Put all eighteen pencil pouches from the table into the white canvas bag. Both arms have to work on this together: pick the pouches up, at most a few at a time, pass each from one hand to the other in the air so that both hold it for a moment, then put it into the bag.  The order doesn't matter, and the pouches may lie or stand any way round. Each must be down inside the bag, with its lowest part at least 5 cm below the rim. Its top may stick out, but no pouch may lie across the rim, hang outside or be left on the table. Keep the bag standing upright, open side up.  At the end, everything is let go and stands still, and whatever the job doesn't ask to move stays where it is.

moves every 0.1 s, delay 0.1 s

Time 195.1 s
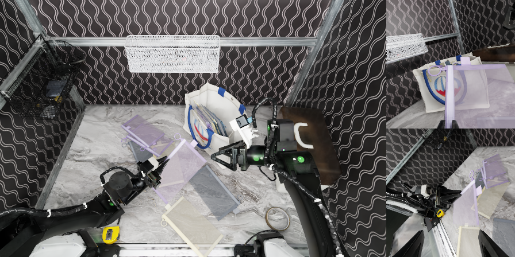C551 R515640339410535527544562565069 L474670352569500573570526434010

L503453483513505489492
L503453483513505489492
L501456487512504489492
L499458489511503490492
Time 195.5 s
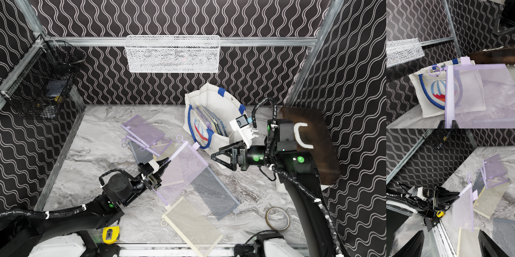C551 R515640339410535527544562565069 L476668349571498570568527432010

L498458491511502489492
L498458491510502489492
L498459491510502489492
L498459491510502489492
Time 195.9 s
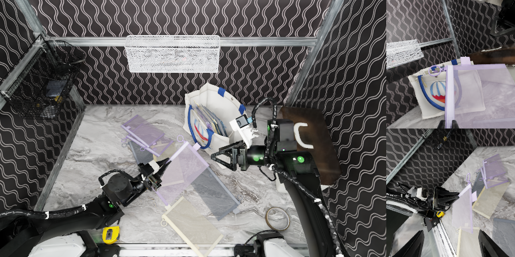C551 R515640339410535527544562565069 L476668349572497569567528432010

L498463493509502490492
L499473495507501493492
L500485498503500496492
L501492500
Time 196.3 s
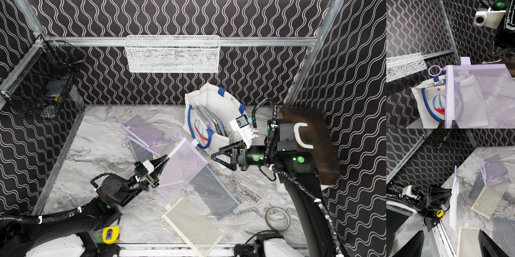C551 R515640339410535527544562565069 L476659347572486568568528433010

L500496501
L500496502
L500497502
L500499502
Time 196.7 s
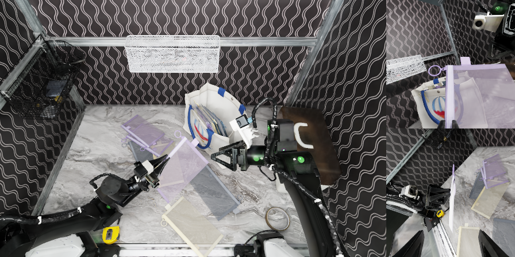C551 R515640339410535527544562565069 L476658346573485567568528432010

hold
L500502501
L500502501
L500502501
L500503501
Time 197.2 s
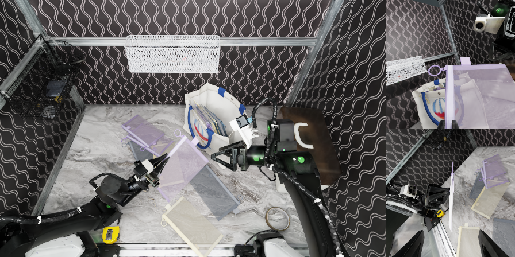C551 R515640339410535527544562565069 L476657347572484567569528433010

L500502500
hold
hold
hold
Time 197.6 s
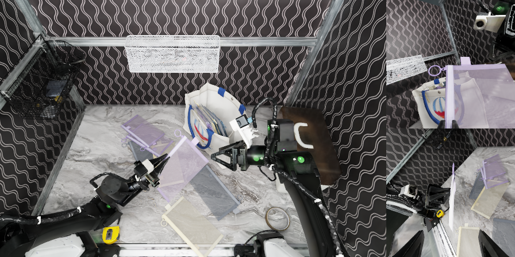C551 R515640339410535527544562565069 L476658347572485568569528433010

hold
R487505504
R474510508
R464513511
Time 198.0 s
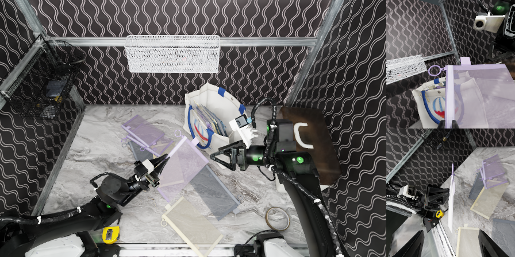C551 R514641340410536526544561566069 L476658347572485568569528433010

R462511517
R462509522501504501500
R461510524501505501500
R474506521501505501460
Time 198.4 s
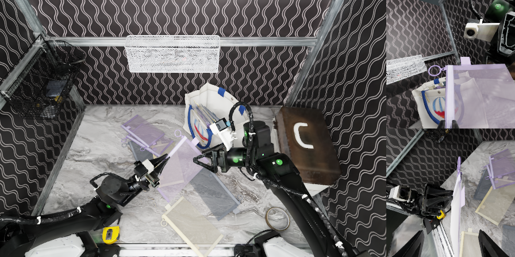C551 R501647341410537523542562566069 L476658347572485568569528433010

R487500516502505501460
R497495512502505502460
R499495507502503501470
R499497504501501501479
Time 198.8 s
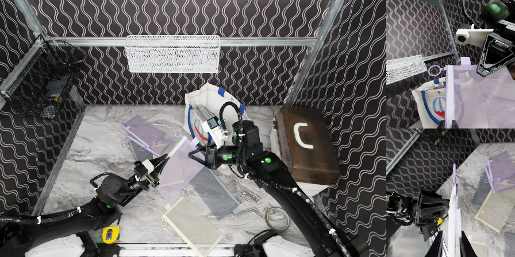C551 R496648345411537526544562565012 L476658347572485568569528433010

R498498502
R499499503
R499499503
R499499503
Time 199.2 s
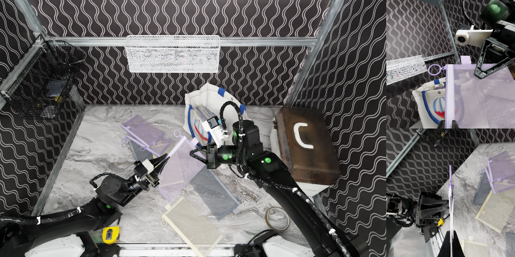C551 R496648345411536526544563564002 L476658347572485568569528433010

R499499503
R499499502
R499499502
R499498501
R499498501
R500498501
R500498501 L501501500500501500525
R500498501 L501501500500501500525
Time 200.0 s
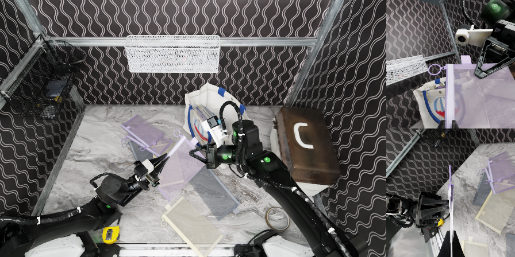C551 R496648345411536526544562565002 L476658347571485568569528434012

L501501500500501500519
R500500497
R500501496497500500499
R501501496497500500499
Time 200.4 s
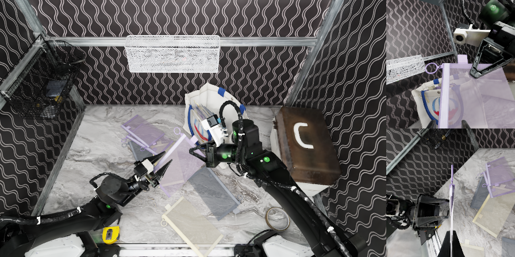C551 R496647346411535528545559567002 L476658347572485567569527432033

R503488500500502498499 L488504492
R506475504503504495499 L477506483
R508463509507506494499 L472513491496495500514
R509461511509506492499 L474520506491490501513
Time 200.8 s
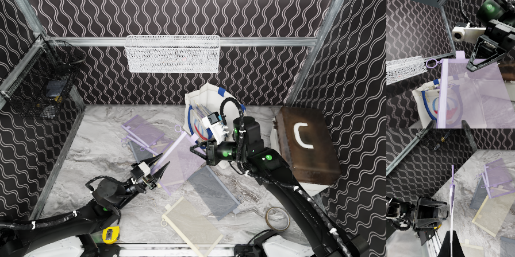C551 R497642347412536531547557567002 L473657344572483567569527432036

R510469511508506490499 L485524513490490503507
R511474512506507489499 L490526511490493504500
R512475512506507489499 L493520507493495503500
R512474512506507489499 L494516505495496503500
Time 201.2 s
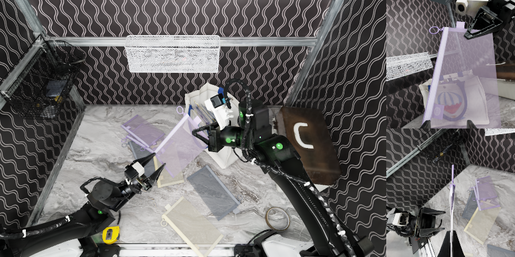C551 R499627351416536541554546571002 L469659345569485571572523435046

R514474514507507488499 L491521517491491503500
R515475516508508488499 L488528529486486502500
R518479519508508487499 L486531539483483502500
R520482522508509487499 L486525543483481500500
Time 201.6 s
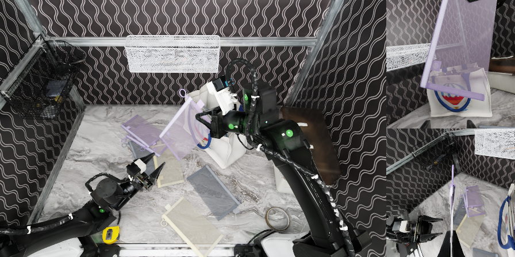C551 R501614356422538550561533572002 L467665349563494577577520439046

R522485526508509487499 L486516543484481498500
R524488529508509488499 L486516543485481497500
R526492531508508488499 L485519542484480498500
R526494533507507489499 L485522542483480499500
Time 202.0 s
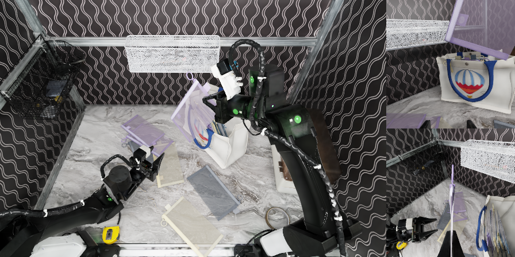C551 R507606364430538560570518569002 L465671362548508587587510451046

R526497534507507489499 L485523541483480499500
R526499535507506490499 L484523541483480499500
R526503534507505491499 L483525540483480499500
R526504535507505491499 L483526539482480500500
